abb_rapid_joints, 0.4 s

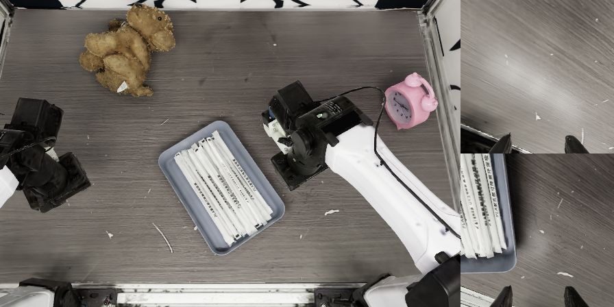R joints 30 93 77 -72 -1 -2, 253 -159 133, 1 1 -100, 53 -85 -1, 40. L joints -5 79 61 -70 -1 -39, 216 282 121, -2 0 -100, 55 -84 -1, 40. Camera 52 -29 843, 32 0 -95, 0 -100 0
T_ROB_R: MoveAbsJ [30.1,93.2,76.6,-71.9,-0.8,-2.0], vmax, fine, tool0;
T_ROB_R: g_MoveTo 40.1;
T_ROB_L: MoveAbsJ [-5.0,78.6,60.7,-70.4,-0.7,-38.5], vmax, fine, tool0;
T_ROB_L: g_MoveTo 40.1;

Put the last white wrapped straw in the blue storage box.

T_ROB_R: MoveAbsJ [20.9,85.6,68.9,-73.6,-0.5,-13.1], vmax, fine, tool0;
T_ROB_R: g_MoveTo 40.2;
T_ROB_L: g_MoveTo 40.2;
